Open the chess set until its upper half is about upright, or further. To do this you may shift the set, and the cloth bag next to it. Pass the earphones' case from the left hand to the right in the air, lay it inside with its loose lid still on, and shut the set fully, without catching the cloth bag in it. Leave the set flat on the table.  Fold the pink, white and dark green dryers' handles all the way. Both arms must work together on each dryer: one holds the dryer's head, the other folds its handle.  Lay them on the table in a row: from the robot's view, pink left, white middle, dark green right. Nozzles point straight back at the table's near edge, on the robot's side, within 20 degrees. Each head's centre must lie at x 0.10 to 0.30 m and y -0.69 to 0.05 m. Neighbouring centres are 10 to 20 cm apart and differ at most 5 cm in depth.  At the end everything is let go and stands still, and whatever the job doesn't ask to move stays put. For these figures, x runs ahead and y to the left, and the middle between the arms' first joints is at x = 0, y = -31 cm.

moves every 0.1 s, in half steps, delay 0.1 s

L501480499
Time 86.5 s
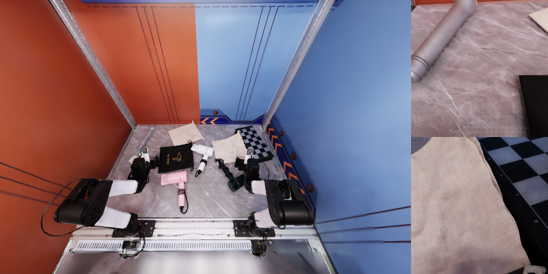C551 R563688357510544590599502489094 L404681359483535592598509515094

L501460499499502501500
L514448491495512506500
L525444485489522512500
L539470476481532518500
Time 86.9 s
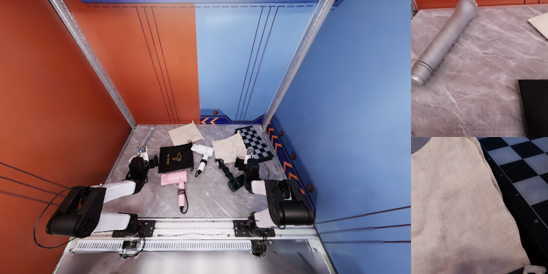C551 R563688357510544590599502489094 L404676358484535592599510514094

L547496467472540523500
L551512463468544525500
L555510462470548526500
L557502463471548525500
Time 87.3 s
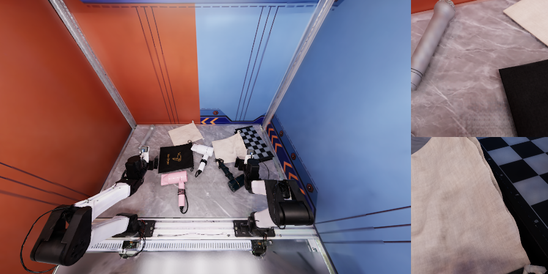C551 R563688357510544590599502489094 L409673353494543590598520497094

L558498461473548526500
L557498460473548526500
L557500457473548526500
L552500456471548525500
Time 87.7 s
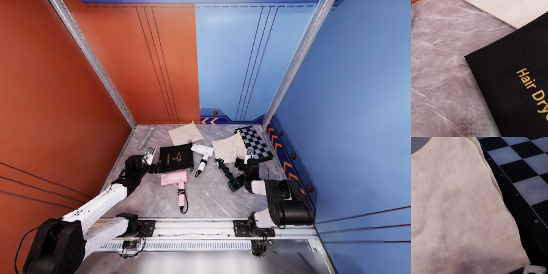C551 R563688357510544590599502489094 L416673348507554584592530473094

L554500454472548523500
L552498453472548523500
L554498452474548525500
L551496452474548525500
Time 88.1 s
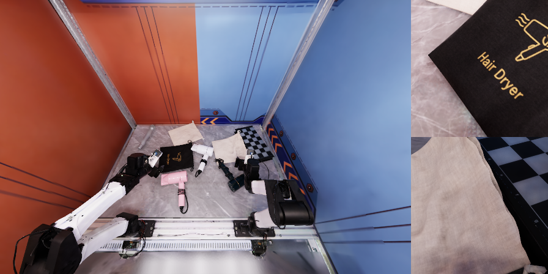C551 R563688357510544590599502489094 L423672343517566573579535450094

L548496452472548523500
L547498450472548523500
L547502448471546522500
L546504445470546524500
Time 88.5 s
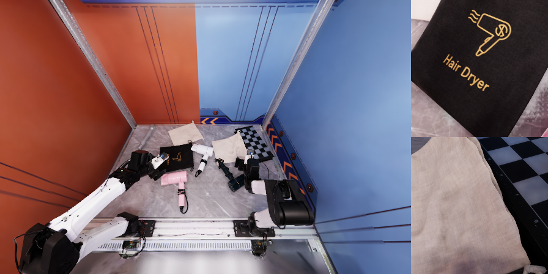C551 R563688357510544590599502489094 L430671338523576561562537430094

L545502446470546524500
L542502449472544523500
L534502452475540521500
L527502457478532518500
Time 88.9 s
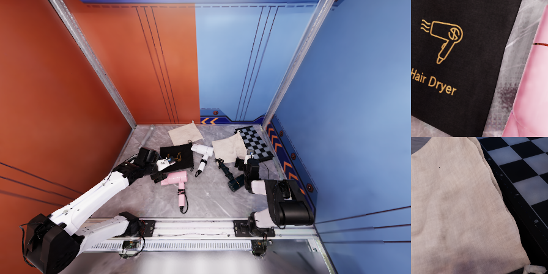C551 R563688357510544590599502489094 L438671332525585545541533415094

L521500463481526515500
L519498468483522512500
L515498473486520509500
L512496476486518509500
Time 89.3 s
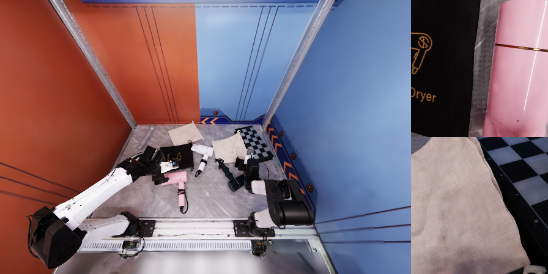C551 R563688357510544590599502489094 L441671328524590535527529408094

L509496481489514506500
L512494481489514506500
L514496480489514506500
L512496481490512505500
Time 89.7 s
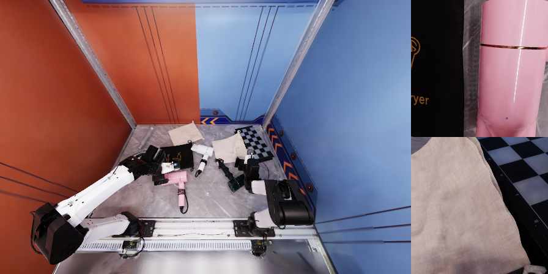C551 R563688357510544590599502489094 L443671326522593530521526406094

L508496486493508502500
L502496489494506500500
L503494491496504502500
L504494493
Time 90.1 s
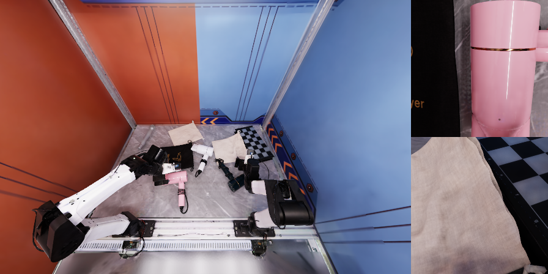C551 R563688357510544590599502489094 L443671325522594528517525405094

L504494493
L504496496
L503498494
L501500496
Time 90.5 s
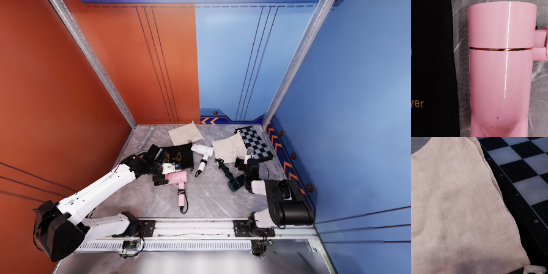C551 R563688357510544589599502489094 L444670325521594527517524404094

hold
hold
hold
hold
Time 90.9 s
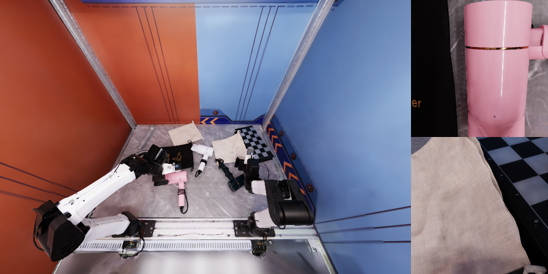C551 R563688357510544589599502489094 L444670324521594526516523404094

L503516500
L506534500
L508562497501498499500
L508586494499496499500
L506570497501494499500
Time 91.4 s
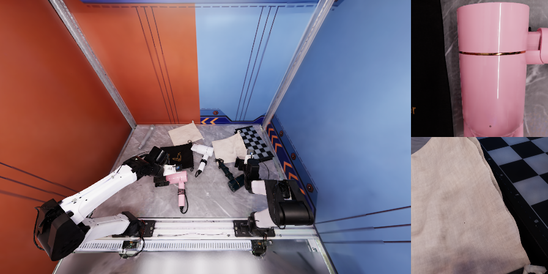C551 R563688357510544589599502489094 L444675323522594525515522404094

L509558511503492497500
L512548519507492496500
L510552518506494497500
L507552513504494498500
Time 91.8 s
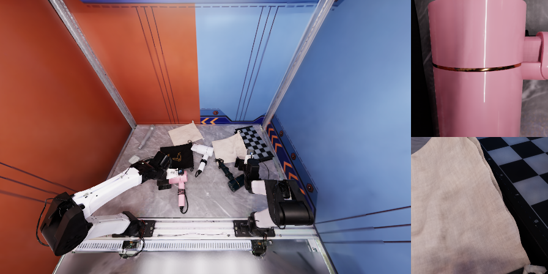C551 R563688357510544589599502489094 L446684323522595524515521403094

L506540514504494498500
L505532515504494498500
L503528514504494498500
L500526508503494500500
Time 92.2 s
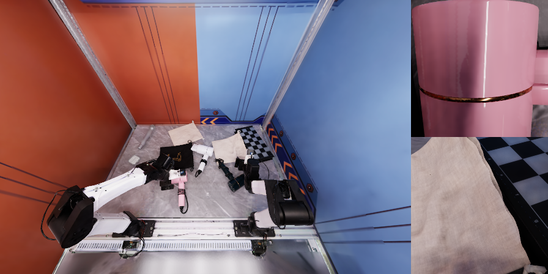C551 R563688357510544589599502489094 L447690325522594525516522404094

L497526506503494500500
L496526504
L496530504
L496528502
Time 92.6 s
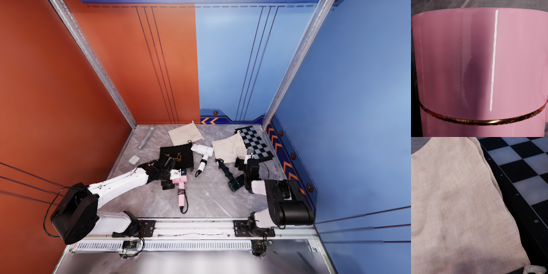C551 R563688357510544589599502489094 L448692326523594526516522404094

L494522500
L493516499
L493512499
L491514497
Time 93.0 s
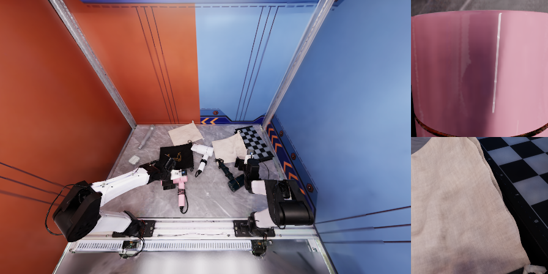C551 R563688357510544589599502489094 L449693327523594526516523404094

L491514497
L491512497
L494506500
L496502502
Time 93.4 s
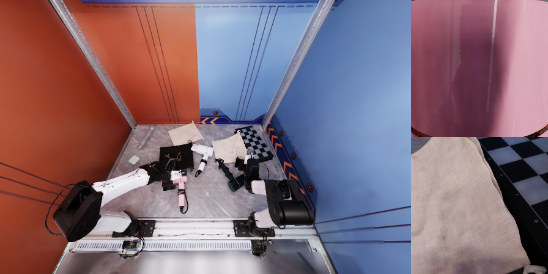C551 R563688357510544589599502489094 L448695326523594526518522404094

hold
hold
hold
hold
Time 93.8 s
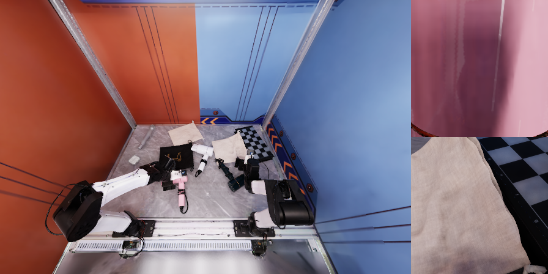C551 R563688357510544589599502489094 L448695327522594527518523404094

L499500499500502500460
L500500500500502500460
L500500500500502500460
L500500500500502500460
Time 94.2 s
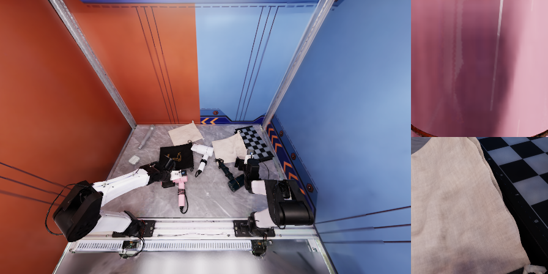C551 R563688357510544589599502489094 L448695326522594527518523404064

L500500500500502500460
L500500500500502500460
hold
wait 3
R500500500500500500460 L506482505
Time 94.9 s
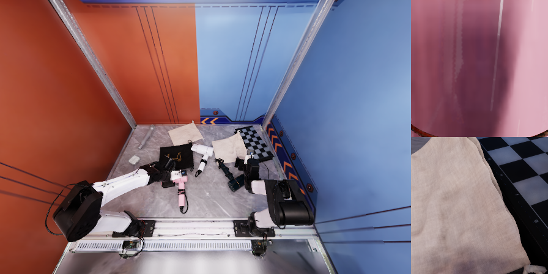C551 R563688357510544589599502489094 L448695326522594527518523404065

R500500500500500500460 L510464512
R500500500500500500460 L513436518500500500490
R500500500500500500460 L518408528
R500500500500500500460 L521410530504494496490
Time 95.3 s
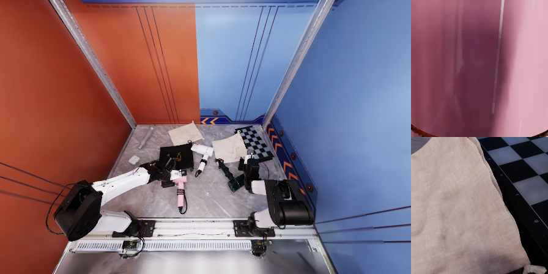C551 R563688357510544589599502489036 L447692326520595524517521404065

R497480500500500500474 L506428517505480494490
R493460499499500501491 L487450496504466496490
R466452493492498503500 L477464487503456497490
R438446493485494505500 L476464488505452494490
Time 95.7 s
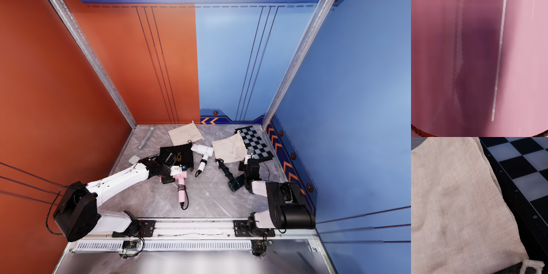C551 R562686356509545589599502489000 L448685328517595525523521405065

R436468489480494506500 L481470493507458493490
R437496479471498508500 L481476496507460493490
R437516471465502508500 L484476496507460493490
R424512470463500507500 L486474498508460494490
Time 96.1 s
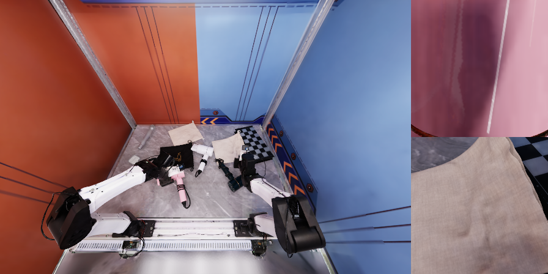C551 R551680356502551586600504496000 L444685325511595527539521410065

R423502471466500510500 L484472499510458493490
R427498473468502508500 L483474498510458493490
R428504471466504507500 L480476498510458493490
R427508470463502507500 L481476496511458494490
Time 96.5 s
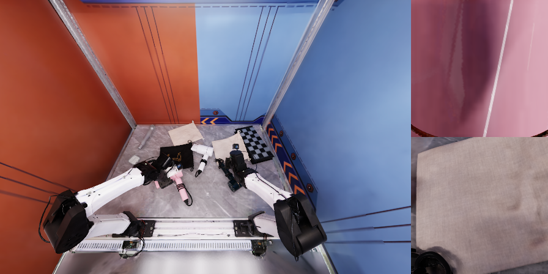C551 R536679352495564577600508500000 L441685323506596529553521418065

R428512468463502507500 L481476496511458494490
R428510468463502507500 L481476496511458494490
R424508467465502505500 L480476498511456494490
R421506467463500507500 L479476499511456494490
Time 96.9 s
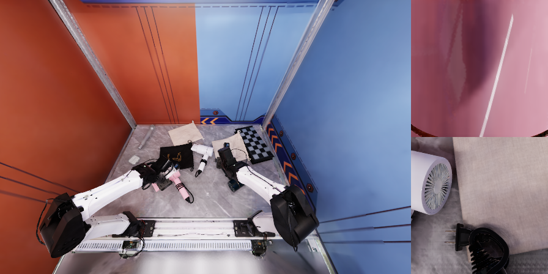C551 R522680349490575565599512502000 L438685320501596530565522427065

R420504466465498508500 L479476499511456494490
R420504466465498508500 L477476498513456495490
R418506464465498508500 L477478498513458495490
R417506463462496508500 L477478498513458495490
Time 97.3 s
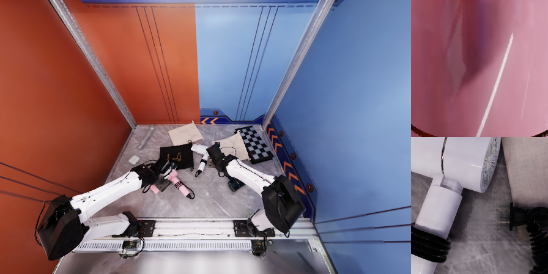C551 R508679346485583553599516503000 L435685318496595529577522440065

R417504463462496508500 L477478498513458495490
R418502461462496508500 L476478496513456498490
R417504460463496507500 L474478498513456498490
R417504457463494507500 L473480497513456498490
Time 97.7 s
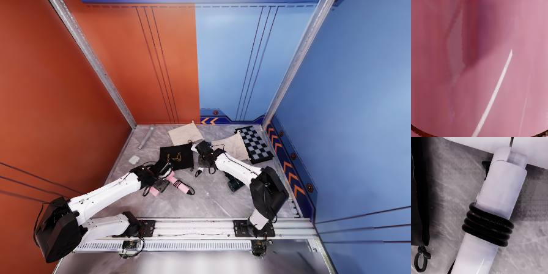C551 R493679343479590539598521504000 L432685316491595529585522453065

R417504457462494508500 L473480497513456498490
R418504459461494507500 L473478497514456500490
R418502459461494507500 L472478498514456500490
R418502456462494505500 L470478497514458500490
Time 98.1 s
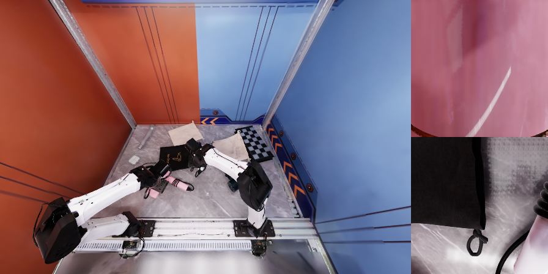C551 R479679340473593525596527504000 L429686314486595527592523468065

R421504453461492504500 L469480495513458501490
R419508452461492504500 L469486495513458501490
R421512453461492504500 L467492497513456501490
R429516453462494503500 L467494497513458504490
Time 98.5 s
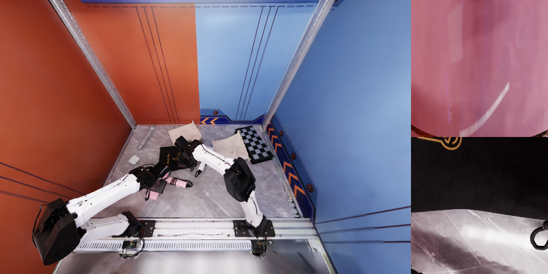C551 R464679338468594510595532504000 L426686311482595524596523483065

R451536456466496501500 L472514498513466504490
R471550461473496499500 L477530501513474504490
R489550468479498496500 L482532502513480504490
R496548477486500498500 L490520510514486502490
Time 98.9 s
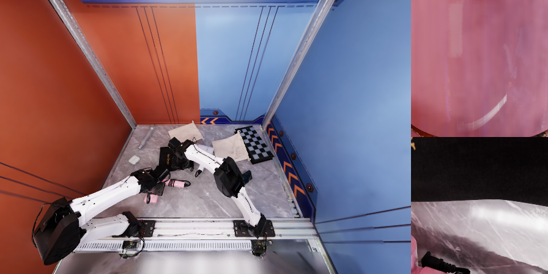C551 R455683334465594497594535503000 L423692308478595521597524494065

R498546482491500497500 L498508520517488499490
R498546484493500499500 L493508516514490502490
R495538487 L492508509511492502490
R495530490 L490506505507494504490
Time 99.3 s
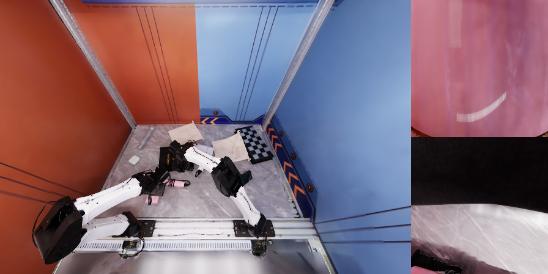C551 R455689333466594495594534501000 L423695309478595524597523499065

R497530489 L490504502504494504490
R500530486494498497500 L490504499503494506490
R501534487494498497500 L490504499503494506490
R502534486494498497500 L490504499503494506490
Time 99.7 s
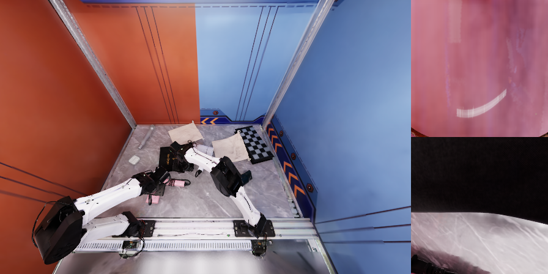C551 R454691333465593495594535501000 L423695309478594525597522499065

R502534486494500497500 L490504499503494506490
R501528487494500497500 L490504499502494504490
R500520489494500497500 L490504499502494504490
R498516487494498497500 L490504499502494504490
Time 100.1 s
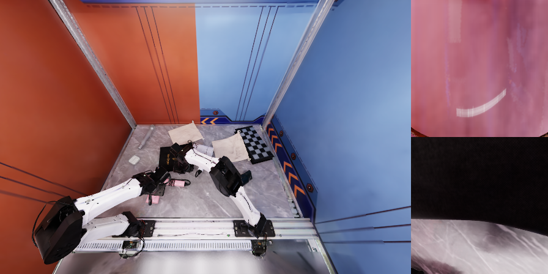C551 R455694333465593495594535501000 L423695309478594526597523499065

R502514486493498496500 L490504499502494504490
R502514486493498496500 L490504499502494504490
R501512487494500497500 L490504499502494504490
R501510487496500496500 L490504499502494504490
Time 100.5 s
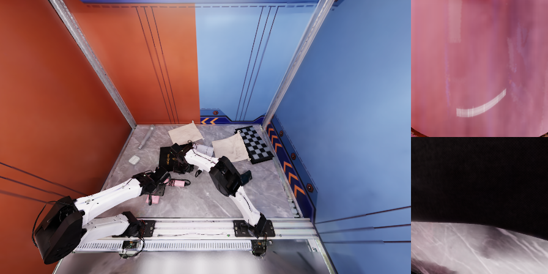C551 R455695333465594494594535501000 L423695309478594526597523499065

R501504490 L490504499502494504490
R503504491 L490504499502494504490
R503502497 L490504499502494504490
L490504499502494504490
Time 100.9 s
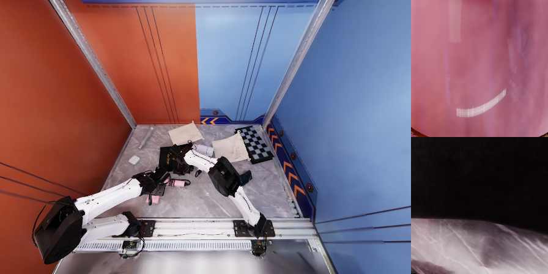C551 R454696332466594493594534501000 L423695309478594526597523499065

L490504499502494504490
R500496503 L490504499502494504490
R500496503 L490504499502494504490
R499496504 L490504499502496504490
R499496504 L490504499502496504490
R499496504 L493504499502496504490
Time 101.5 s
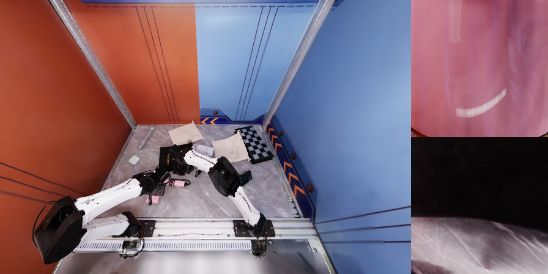C551 R455696331467594492594533501000 L423695309478594526597523499065

L493504499502496504490
L490504499502494504490
L490504499502494504490
L490498505502494504521
L492494509502494504521
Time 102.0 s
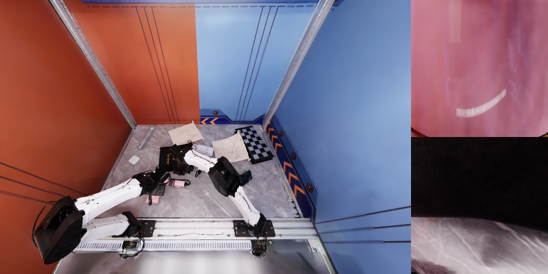C551 R455696331467594492594534501000 L423695309478594526597523499065

L493490516502496504519
L492482520503496503500
L496458519504496501500
L502436516504496501500
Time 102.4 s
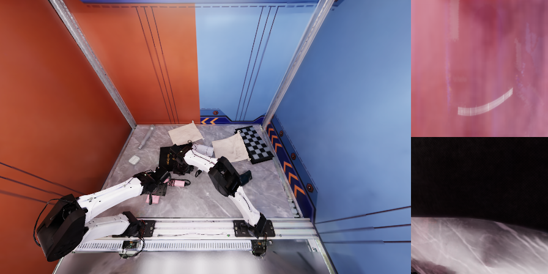C551 R455696331467594493594534501000 L423695310477594525597523500084

L499424518501498490500
L492422517495500479500
L484444520488500466500
L488466522482506458500
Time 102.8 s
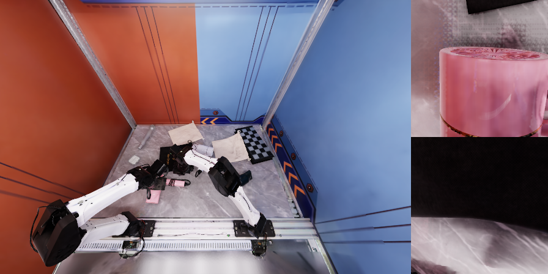C551 R455696331467594493594534501000 L423686315483595526599516504084

L496482524479510453500
L505486527479514447500
L508486532481516444500
L510484536486516442500
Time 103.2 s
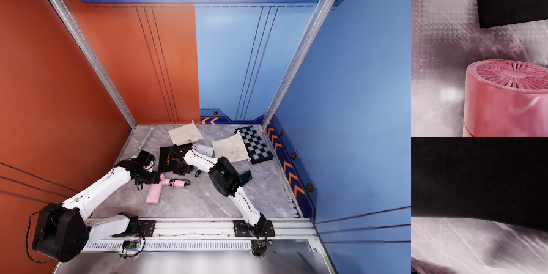C551 R455696331467594493594534501000 L419685319504599515600495506084

L511482535487516441500
L511482532488514440500
L514486529490512441500
L518490522488512442500
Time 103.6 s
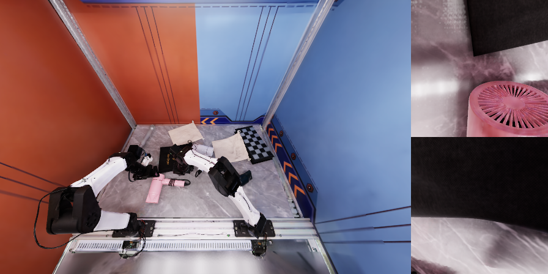C551 R455696331467594493594534501000 L416686326530595507595470506084

L529500510492510456500
L534508505498508470500
L533512500502506483500
L528518496501504487500
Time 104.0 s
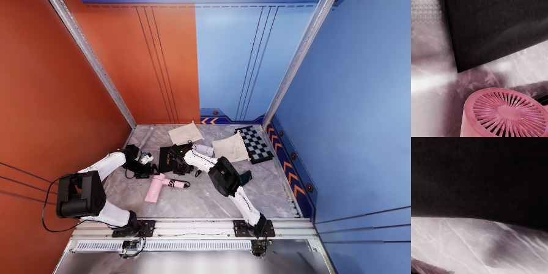C551 R455696331467594493594534501000 L418688328547588503588453505084

L522518494498504493500
L517522488496502496500
L512526484493502499500
L509530481490500502500
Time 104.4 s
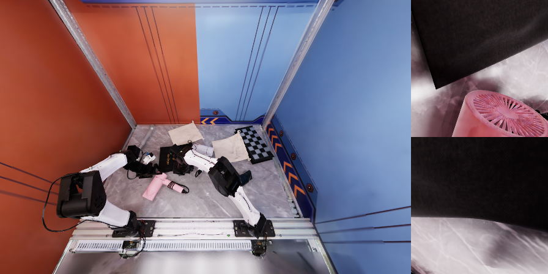C551 R455696331467594493594534501000 L421688330553585506585447501084

L506534479487500505500
L504538476487500507500
L499538475486500509500
L495536473485500510500
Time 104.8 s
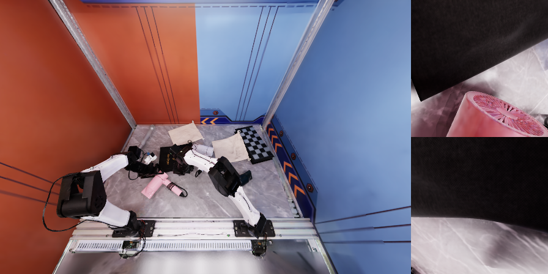C551 R455696331467594493594534501000 L424689330556582508583444500085

L491536472483502515500
L489536471483502515500
L489536471483502515500
L489536471483502515500
L489536471482502516500
L489536468482502516500
L488536469482502516500
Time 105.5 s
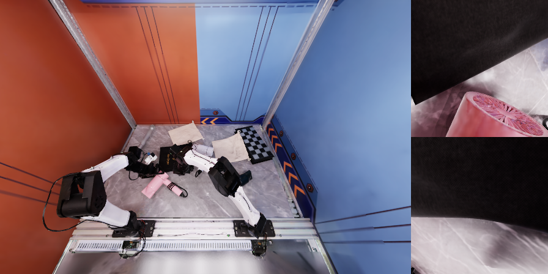C551 R455696331467594493594534501000 L424689330557582508582443500085

L488536469482500516500
L486536471482500516500
L482510475482500516500
L480484481483500515500
R507500484 L478456488483508515500
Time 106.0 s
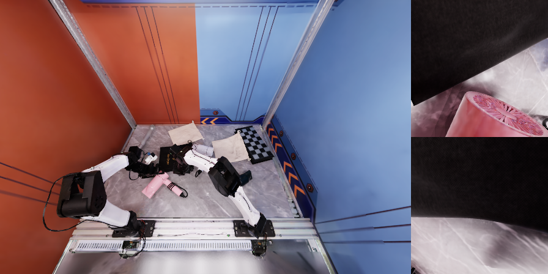C551 R455696331467594493594534501000 L424689330556582508582443500085

R513500471 L480430498486514512500
R521500454 L496440504490528507500
R521486443 L508464497489540503500
R511478456503498506500 L512490481486534500500
